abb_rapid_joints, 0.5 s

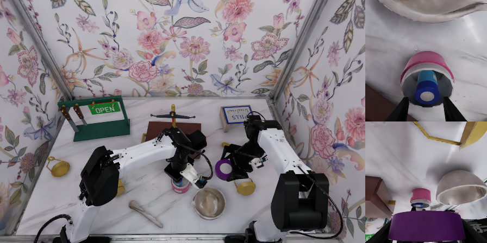R joints 1 86 67 -76 -29 81, 236 -219 133, -8 49 -87, -99 -14 1, 79. L joints -56 124 107 -72 1 73, 239 -44 74, 0 -1 -100, -78 62 -1, 45. Camera -144 -53 865, 64 0 -77, -1 -100 0
T_ROB_R: MoveAbsJ [0.6,86.3,67.1,-75.6,-29.2,81.1], vmax, fine, tool0;
T_ROB_R: g_MoveTo 79.4;
T_ROB_L: MoveAbsJ [-55.6,124.5,107.1,-72.2,0.6,73.3], vmax, fine, tool0;
T_ROB_L: g_MoveTo 45.1;

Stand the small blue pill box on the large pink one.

T_ROB_R: g_MoveTo 75.5;
T_ROB_L: MoveAbsJ [-55.9,124.6,105.1,-70.1,0.7,72.7], vmax, fine, tool0;
T_ROB_L: g_MoveTo 44.9;
